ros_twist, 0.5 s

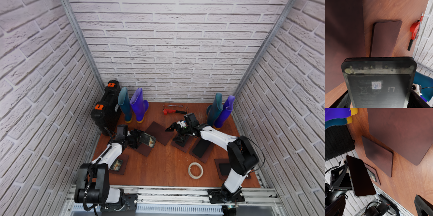R 350 -13 136, 13 80 -59, -36 -51 -78, 93. L 356 187 111, 49 -57 -66, 64 -28 71, 73. Camera -78 74 936, 64 -4 -77, -6 -100 1

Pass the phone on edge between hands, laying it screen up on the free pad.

right_twist: {linear: {x: 0.004, y: 0.070, z: 0.057}, angular: {x: 0.59, y: -0.22, z: 0.29}}
right_gripper: {position: 0.094}
left_twist: {linear: {x: 0.002, y: -0.049, z: 0.084}, angular: {x: -0.43, y: -0.60, z: -0.27}}
left_gripper: {position: 0.060}
